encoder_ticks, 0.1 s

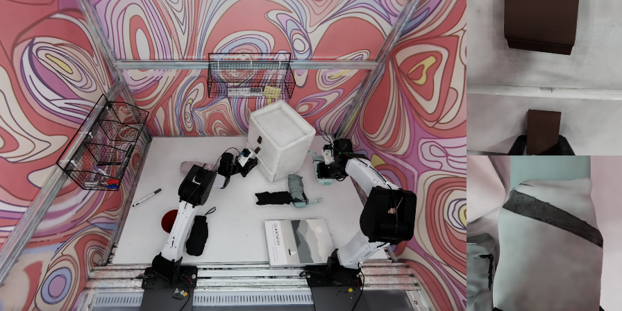R joints -8 97 72 -41 -2 -5, 394 -351 108, 40 -1 -91, -3 -100 0, 48. L joints -25 147 87 46 37 7, 521 -45 35, 47 -87 -18, -88 -48 1, 20. Camera -131 68 882, 64 0 -77, -1 -100 0
1962,3153,2865,1577,2023,1990,48,1760,3718,3040,2577,2466,2131,20

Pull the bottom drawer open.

1962,3153,2865,1580,2023,1991,6,1765,3694,3020,2583,2478,2135,0
